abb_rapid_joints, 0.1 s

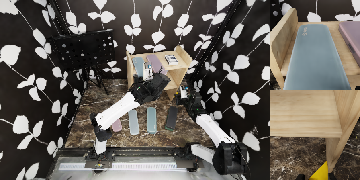R joints 2 64 40 -1 -10 -4, 371 -261 210, 89 20 -42, 22 -98 -1, 28. L joints -60 107 130 -56 -68 -31, 337 19 444, 96 18 -22, 19 -98 0, 88. Camera -138 79 887, 64 -2 -77, -1 -100 1
T_ROB_R: MoveAbsJ [2.2,64.4,40.3,-0.6,-10.3,-4.3], vmax, fine, tool0;
T_ROB_R: g_MoveTo 28.2;
T_ROB_L: MoveAbsJ [-59.6,107.2,129.8,-55.7,-68.2,-31.1], vmax, fine, tool0;
T_ROB_L: g_MoveTo 88.2;

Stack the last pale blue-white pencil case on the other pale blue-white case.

T_ROB_R: MoveAbsJ [10.0,62.1,46.6,-4.4,-0.8,-0.2], vmax, fine, tool0;
T_ROB_R: g_MoveTo 0.0;
T_ROB_L: g_MoveTo 88.4;
